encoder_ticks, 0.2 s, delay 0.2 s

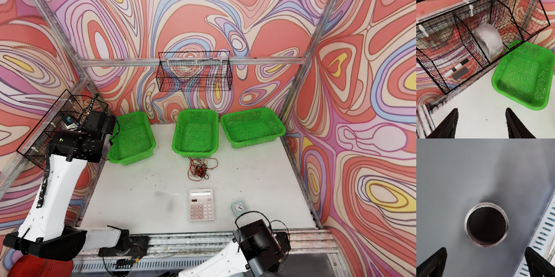R joints 114 112 85 -44 0 1, -178 101 84, -12 31 -94, 92 39 0, 91. L joints -15 78 103 -86 -49 -51, 270 365 385, 49 65 -58, 79 -62 -3, 55. Camera -122 -65 881, 64 0 -77, -2 -100 -1
3346,3322,3014,1547,2047,2059,91,1880,2930,3224,1064,1494,1467,55

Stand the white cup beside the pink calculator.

3354,3338,3034,1536,2046,2050,91,1889,2929,3231,1070,1465,1460,54
